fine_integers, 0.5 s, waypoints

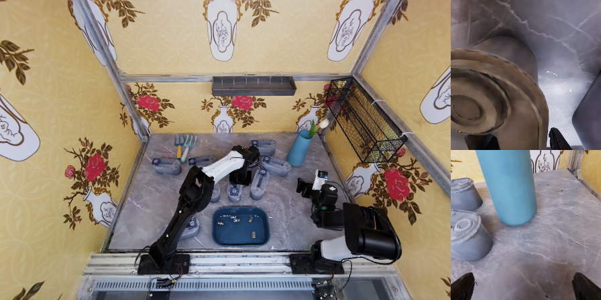R 337 -351 80, 93 -7 -36, -12 -98 -12, 92. L 339 -14 49, -1 0 -100, -13 -99 0, 40. Camera -135 48 886, 64 1 -76, 0 -100 -1
33734,-35108,8042,-25542,2670,-17524,9160,33936,-1383,4940,-31335,2038,84,4047

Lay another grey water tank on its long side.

33742,-35107,8056,-25539,2669,-17531,9160,33696,-1329,4190,-31272,2136,198,0
